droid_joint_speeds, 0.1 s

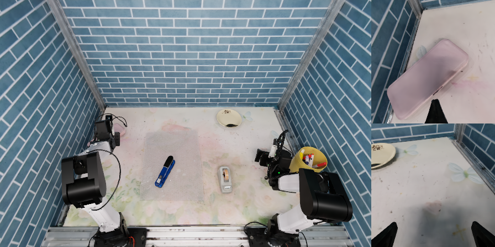R joints -10 89 20 42 2 1, 366 -374 59, 86 -19 -47, -21 -98 0, 93. L joints 14 99 57 0 -8 12, 441 436 92, 67 31 -67, 19 -95 -25, 0. Camera -131 50 887, 64 0 -77, 0 -100 0

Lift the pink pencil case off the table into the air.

[0.00, 0.00, 0.00, 0.00, 0.00, 0.00, 0.00, 0.12, 0.46, 0.80, -0.69, -0.31, 0.04, 1.00]
